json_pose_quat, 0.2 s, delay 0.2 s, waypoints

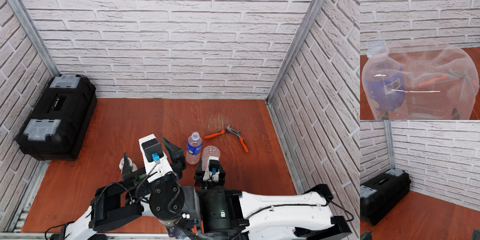R 140 25 454, 89 45 -8, 45 -89 2, 92. L 259 -171 166, 99 -10 -9, -10 -99 -2, 60. Camera -113 -48 891, 62 -1 -78, 0 -100 2
{"right": {"position": [0.140, 0.025, 0.454], "rotation": [0.150, -0.713, -0.177, -0.662], "gripper": 0.092}, "left": {"position": [0.259, -0.171, 0.166], "rotation": [0.027, 0.736, -0.042, 0.675], "gripper": 0.060}}

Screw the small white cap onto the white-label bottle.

{"right": {"position": [0.140, 0.017, 0.460], "rotation": [0.151, -0.711, -0.159, -0.668]}, "left": {"position": [0.259, -0.172, 0.151], "rotation": [0.030, 0.731, -0.021, 0.682], "gripper": 0.053}}
